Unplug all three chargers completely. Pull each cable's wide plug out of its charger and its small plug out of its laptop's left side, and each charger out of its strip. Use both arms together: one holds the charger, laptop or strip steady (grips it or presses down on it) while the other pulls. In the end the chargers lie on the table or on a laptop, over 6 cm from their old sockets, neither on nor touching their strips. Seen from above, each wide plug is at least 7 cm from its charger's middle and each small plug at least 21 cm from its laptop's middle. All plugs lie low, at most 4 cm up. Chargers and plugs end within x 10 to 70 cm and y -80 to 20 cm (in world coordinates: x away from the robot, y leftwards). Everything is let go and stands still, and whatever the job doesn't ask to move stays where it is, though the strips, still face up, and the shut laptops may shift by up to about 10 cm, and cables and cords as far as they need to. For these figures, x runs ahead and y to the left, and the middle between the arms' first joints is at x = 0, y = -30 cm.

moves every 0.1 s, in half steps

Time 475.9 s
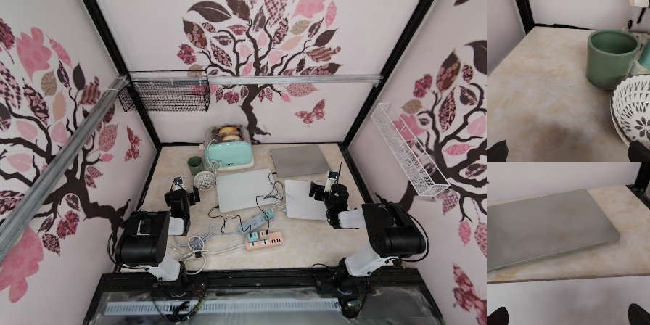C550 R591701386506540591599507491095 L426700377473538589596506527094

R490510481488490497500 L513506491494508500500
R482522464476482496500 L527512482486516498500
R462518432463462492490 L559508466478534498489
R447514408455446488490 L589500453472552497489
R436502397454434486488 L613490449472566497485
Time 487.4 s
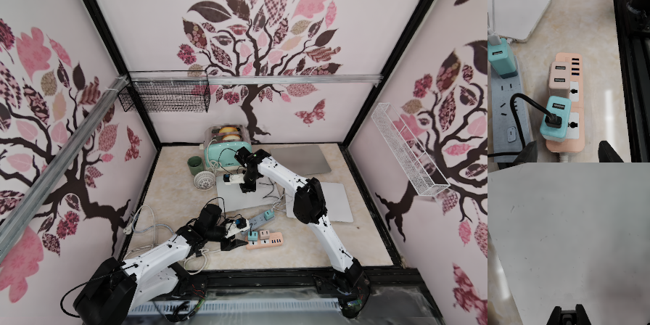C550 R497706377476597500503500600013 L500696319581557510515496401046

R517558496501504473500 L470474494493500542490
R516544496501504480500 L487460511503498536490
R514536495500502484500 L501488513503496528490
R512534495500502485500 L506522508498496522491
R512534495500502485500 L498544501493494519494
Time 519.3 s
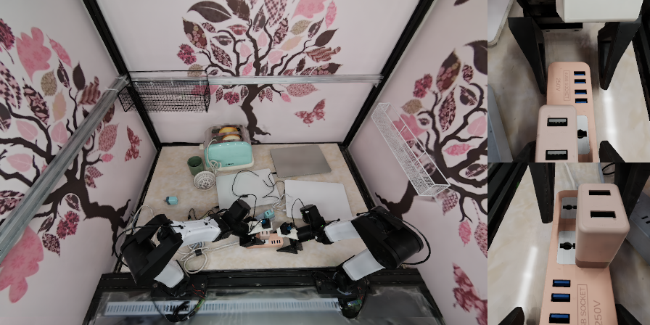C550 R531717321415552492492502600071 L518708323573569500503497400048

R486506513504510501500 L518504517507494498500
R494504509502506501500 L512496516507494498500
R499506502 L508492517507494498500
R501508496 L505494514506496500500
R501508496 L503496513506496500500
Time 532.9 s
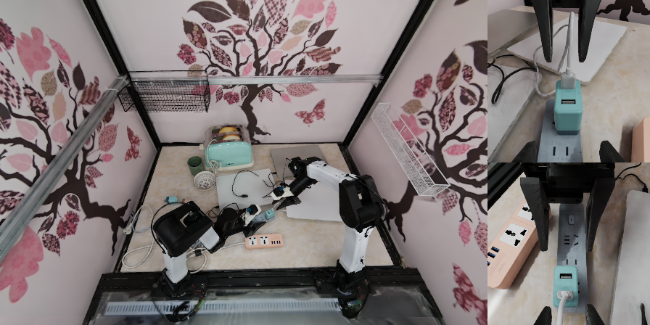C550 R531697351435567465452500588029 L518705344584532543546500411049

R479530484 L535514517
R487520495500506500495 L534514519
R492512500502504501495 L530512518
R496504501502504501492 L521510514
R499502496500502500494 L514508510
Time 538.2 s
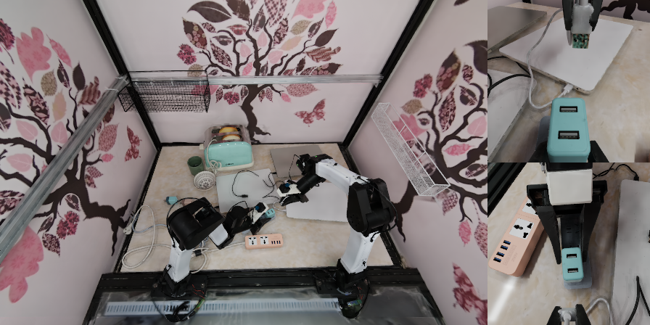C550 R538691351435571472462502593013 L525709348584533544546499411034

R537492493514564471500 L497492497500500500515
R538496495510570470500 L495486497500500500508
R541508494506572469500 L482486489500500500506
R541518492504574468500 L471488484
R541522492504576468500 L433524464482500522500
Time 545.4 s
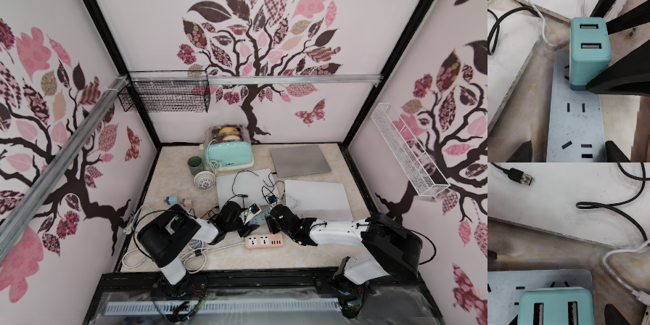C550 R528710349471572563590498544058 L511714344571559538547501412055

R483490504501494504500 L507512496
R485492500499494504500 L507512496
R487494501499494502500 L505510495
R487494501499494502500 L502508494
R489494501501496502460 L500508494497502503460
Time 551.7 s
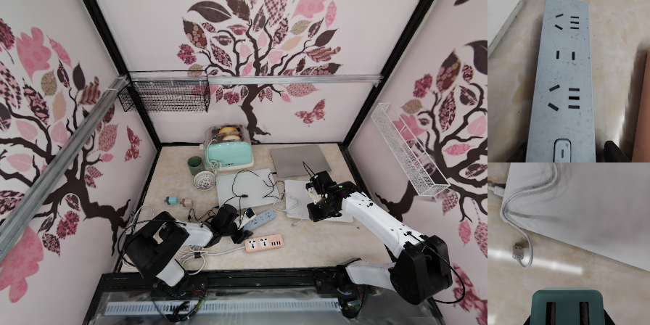C550 R574696340501599512596496527041 L502717336564570531549493413055

R609554448435488487490 L500412516528508478500
R586558454442484491490 L519422523528510478500
R568562460446484492490 L526434525528510480500
R540562467454484494490 L530440528528508480500
R520564472458488493490 L531438533528508478500
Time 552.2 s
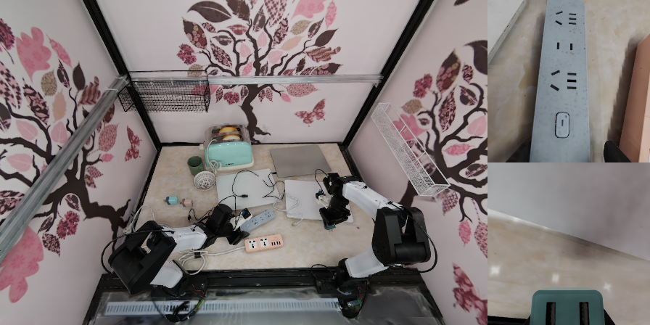C550 R590709336508598481595498530041 L500715335564570530549493413055

R507554475466492495490 L533436533528508478500
R503544474472496497490 L532436535530508479500
R500524475478496498490 L532436535528506478500
R498512475484498500490 L530440535526504480500
R498504477485498500490 L525450531523502481500
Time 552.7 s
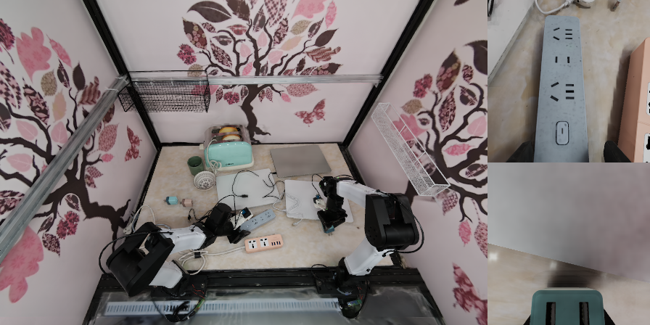C550 R591715335511596473595498532041 L501711336568566532546495411056

R498502477485498500490 L522458526520502487500
R498502477485498500490 L517466523515500489500
R498502477485498500490 L512476518510500492500
R498502477485498500490 L509482513508500494500
R497502479487498501490 L506490508505500497500
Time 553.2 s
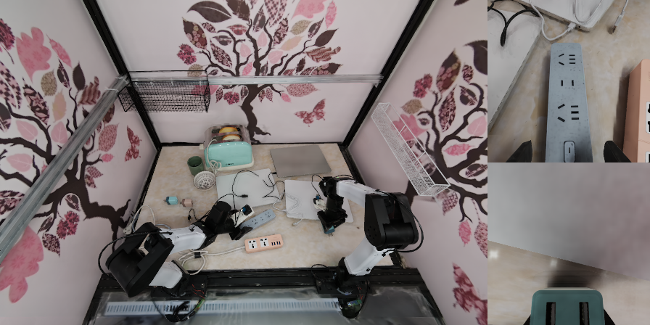C550 R592715334511595471595499532041 L503707339572560536545500411056

R498502483489498501490 L503496503
R499502487494498500490
R498502491
R498502493 L499504498
R498502493 L499506498
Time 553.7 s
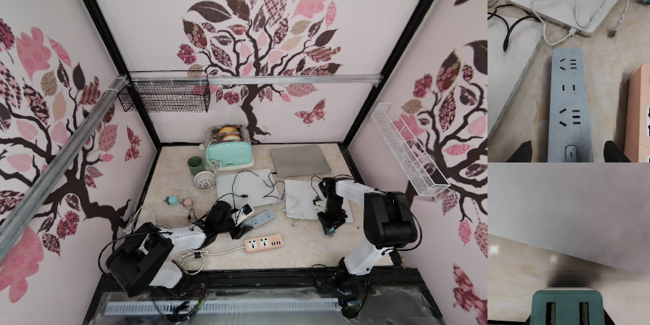C550 R592715333511594469594500533041 L504706339572559536545500411056

R498502493 L499504498
R499502496 L499504498
L498504499
L496504499
L496504499
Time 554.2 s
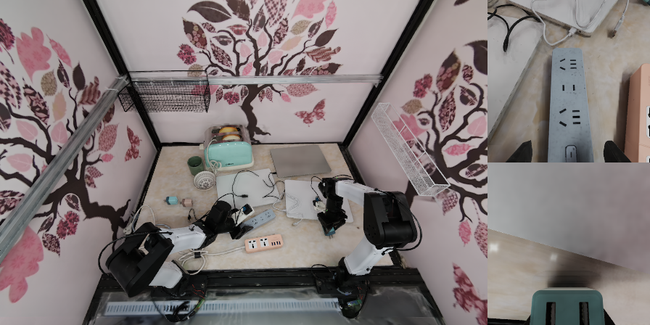C550 R591715332511594468594500533041 L504706339572559536545500411056

L499504498
L498504499
hold
hold
R499500502500502500524
R499500502500502500524
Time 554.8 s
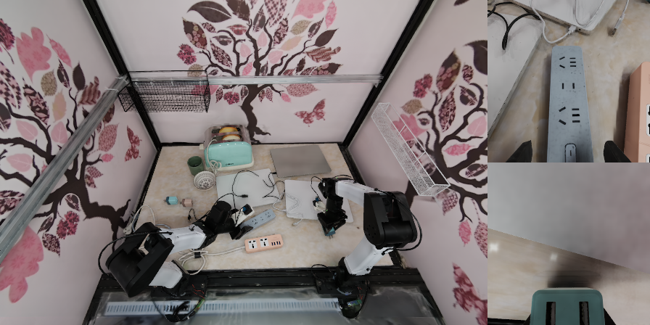C550 R591716332511594467594500533052 L504707339572560536545500411056

R498486499502502501522 L509498504
R497466503508500502500 L519494507498498501500
R496428522519500507495 L544484520495498503492
R496396538530500510495 L564482525493498504492
R507398568531504508475 L581492531485506517487
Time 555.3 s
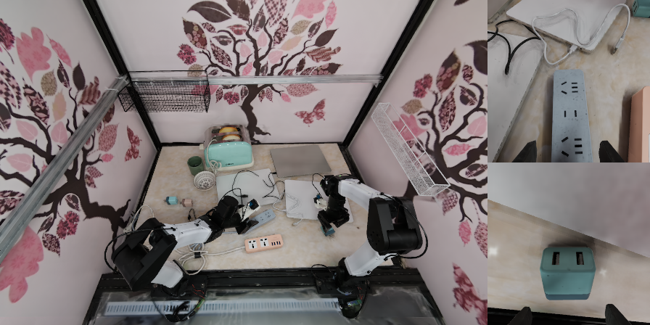C550 R591708334510596474594500534054 L512702343572559536544502410046

R518420583526506505478 L585504530480512528492
R526460591533520498471 L576522526481522543491
R526486598545530493483 L559538513481532551494
R523498587552538489482 L537556499482540560493
R522498582559546486491 L523564491481546563500
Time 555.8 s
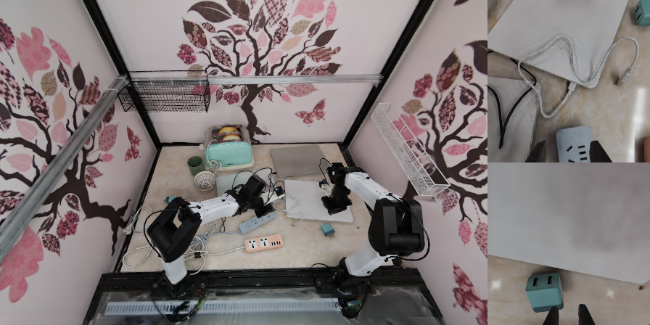C550 R594704348508599490597494524018 L529698354565572525532504405033

R525496572560548485490 L518566486483550564495
R524490574562550483494 L516562486484550562500
R523500570558546484490 L528556497493546552495
R523512564553544485494 L537552508499544543500
R518518544538532489500 L523556500498532532500
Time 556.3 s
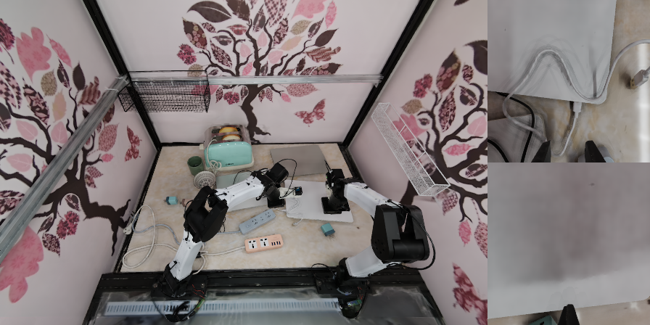C550 R597711353518598510598483495000 L543703361546588509500511401026

R512516532527522492500 L505562487496520524500
R510500534522514493500 L486556476491510518500
R508490533518508494500 L487542478492506514500
R506484533516506496500 L490536481491504510500
R507484529514506495500 L492534483491502510500
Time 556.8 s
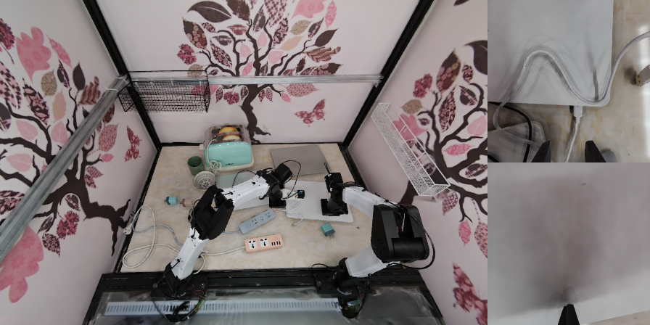C550 R598715353520597513598481489000 L543706360541591507494511401026

R506484526514506495500 L494532484492502508500
R506484526514504495500 L496530484492502508500
R504484524511504497500 L495526486494502507500
R503486519509502498500 L498514491
R502486515506502500500 L499504496
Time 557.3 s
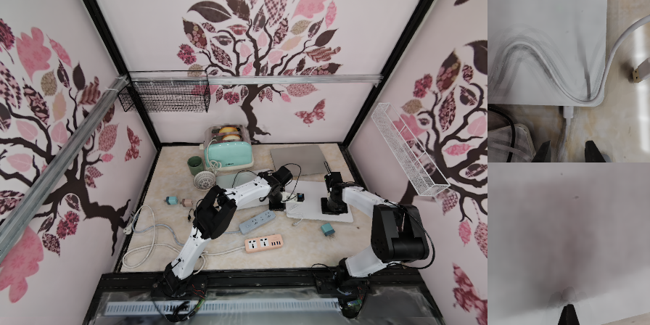C550 R599714355522596516597480486000 L542710358537593504492507401026

R501488513
R500492506
R499496502
hold
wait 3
R500504500500500500507 L502504501
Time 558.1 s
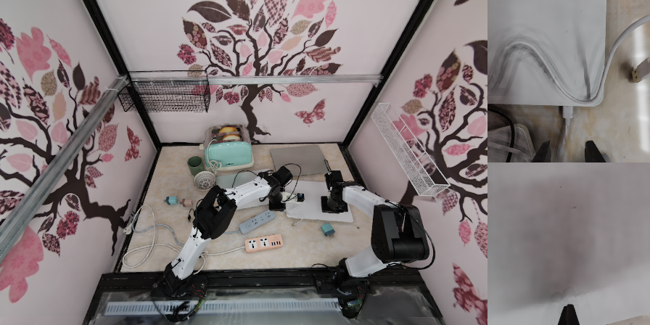C550 R599713357522596518597480485000 L542710358537593504492507401026

R500512500 L506512502
R500520500 L510524503
R501528498 L516536502
R502528494 L520546503
R501528488 L522548504
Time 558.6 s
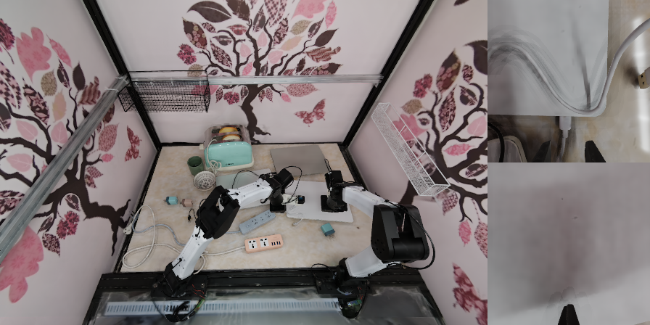C550 R599713358522595521597481485000 L543715358537593503491506401026

R502528484492500500500 L519538507
R503530480490500499500 L516528508
R504532476488500499500 L511520507
R507532475488500499500 L505516503500498500500
R506530477488500499500 L503512503
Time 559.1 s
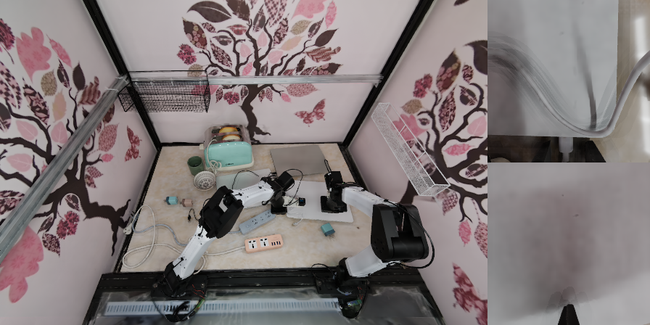C550 R599714358522595520597481485000 L545719358537593503491507401026

R503526480490500499500 L502512501
R503524482490500497500 L502512501
R503524482490500497500 L502512501
R503524482490500499500 L502512501499498502495
R502520484492500500500 L502512501499498502495
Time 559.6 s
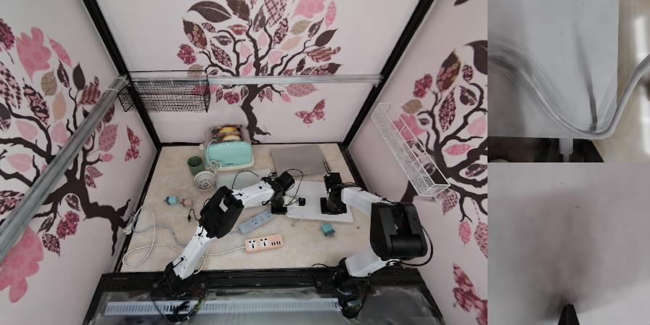C550 R599716356523596518597480485000 L545719358537593503491507401023

R501512490 L500512500499498502494
R500508492 L498512501499498502494
R500508492 L498512501499498502494
R500508492 L496512501499498502494
R500508492 L496510501499498502494
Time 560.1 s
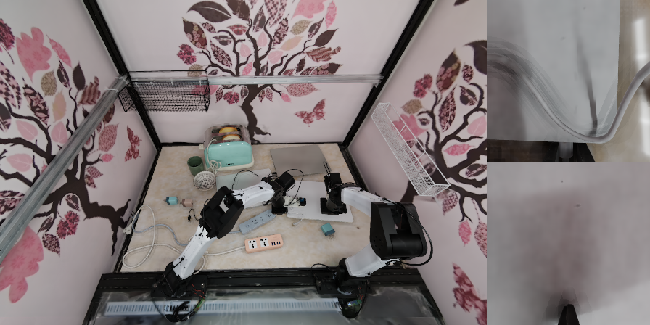C550 R599716356523596517597480485000 L546719358537593503492507401012

R500508492 L496510501499500502495
R500508492 L494510498499500502495
R500508492 L495510497498500501495
R500508492 L495510497498500501495
R500510492 L495510497498500501495
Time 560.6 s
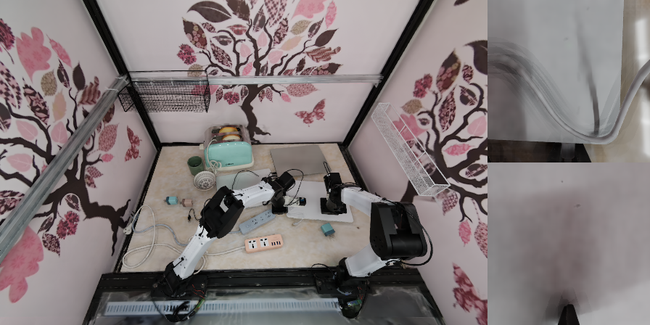C550 R599716356523596517597480485000 L546719358537593504492507401009

R500508492 L494510498499500502507
R504516485492500498500 L484510500498498506500
R508524475488502497500 L471510501497498510500
R509526473486502496500 L456516501496496515500
R512528470486502496500 L445520498494494521500
R512528470486502496500 L433524497493492525500
R510528470486502496500 L424526499493492527500
R510528470486502496500 L419518500493492527500
R510528470486502496500 L416512499493492527500
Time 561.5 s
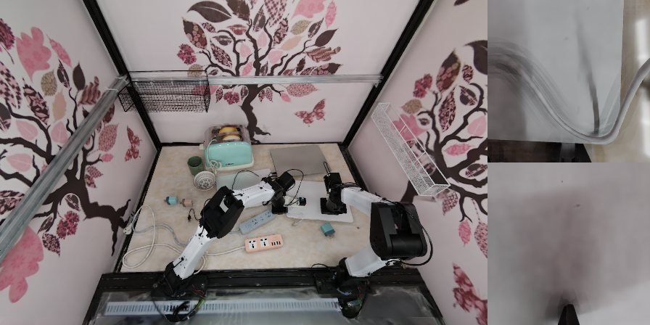C550 R599716356523596517597480485000 L546719358538593504492507401009

R508522477488500497500 L426480499495494517500
R505516483492500498500 L434450499498498508500
R500508494496498499500 L442432499499500504500
R493500502501498502500 L449414499498502499500
R495500503 L449414499
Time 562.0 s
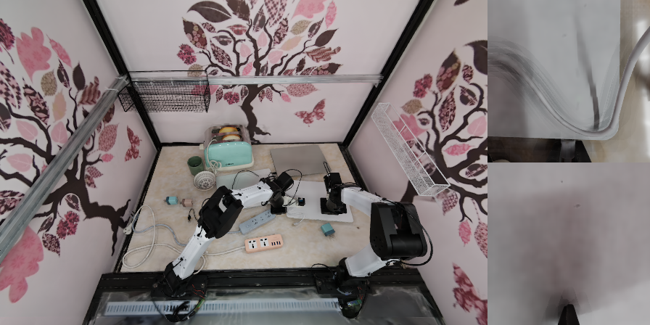C550 R599716356523596518597480485000 L545719359539592504491508401009

R496500501 L449416499
R496500501 L454416501
R496502499 L465416499
R496502499 L474416497
R496502499 L478416498
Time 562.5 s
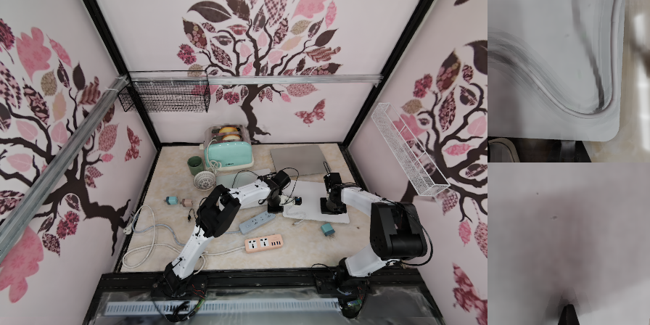C550 R599716357523596518597480485000 L541718359536593502491506401009

R496502499 L480420499
R496504499 L482428499
R496506499 L482442499
R494508498 L482452499
R494508498 L481454501
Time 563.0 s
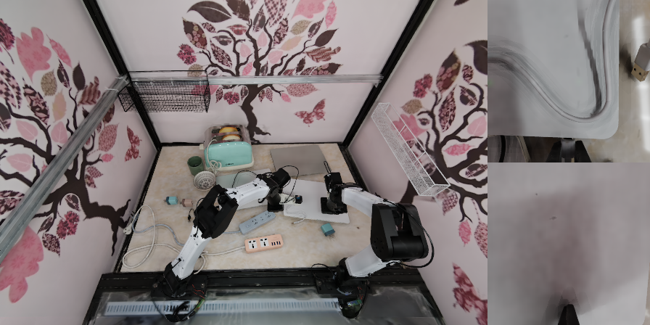C550 R599715357523595519597479485000 L541714358538592503490507401009

R494508498 L481454501
R494508498 L483458502
R494510500 L483464502
R494510500 L483466504
R494510500 L483466504
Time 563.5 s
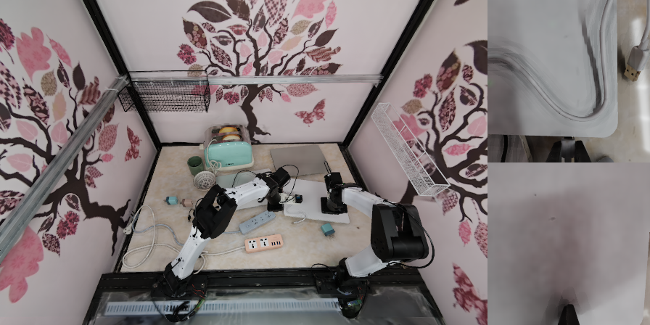C550 R599715357523595519597479485000 L540713358538592502490506401009

R492510500 L483466504
R494510498 L490466506
L520476503508502492500
L529502499506504493500
L527516499503504497500
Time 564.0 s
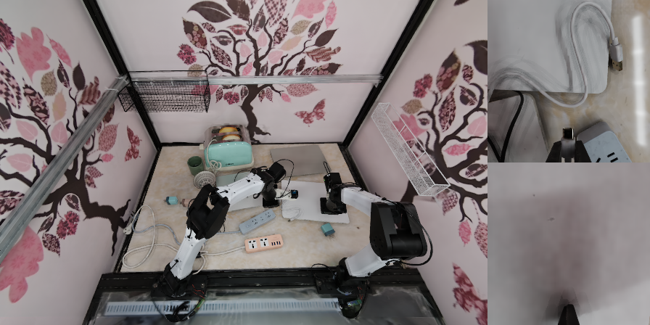C550 R599716357523596518597480485000 L535706359536593503493506400009

L525518500
L518518503
L511518505
L505516505
L501508502
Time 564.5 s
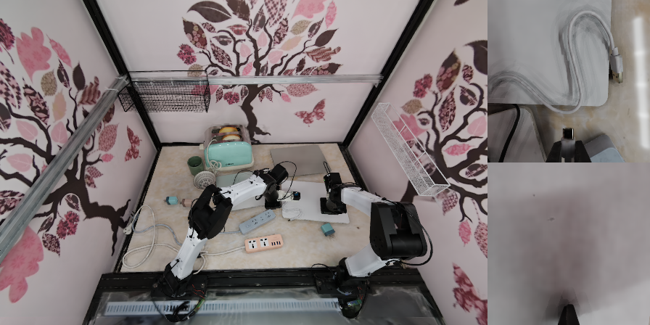C550 R599716357523596518597480485000 L538709359537593503492507401009

hold
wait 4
R500492494498500499500 L500500492501500498500
R499486489496500501500 L500500485
R499466489 L495506457503500497500
R498448493 L488506429503500495500
